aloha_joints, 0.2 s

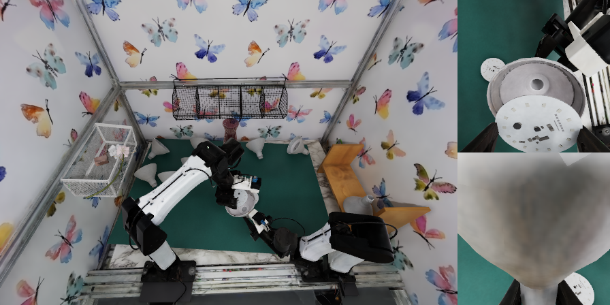R joints 75 93 13 74 34 -9, 182 2 143, 76 64 -9, 65 -74 20, 33. L joints -43 92 98 -84 21 56, 195 51 256, -8 -39 -92, -98 19 0, 78. Camera -149 81 885, 66 0 -75, 0 -100 1
[-0.744, 1.608, 1.713, -1.462, 0.363, 0.973, 0.85, 1.316, 1.621, 0.218, 1.294, 0.597, -0.155, 0.36]

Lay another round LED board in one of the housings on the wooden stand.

[-0.745, 1.617, 1.721, -1.464, 0.358, 0.974, 0.77, 1.315, 1.624, 0.218, 1.292, 0.599, -0.151, 0.00]
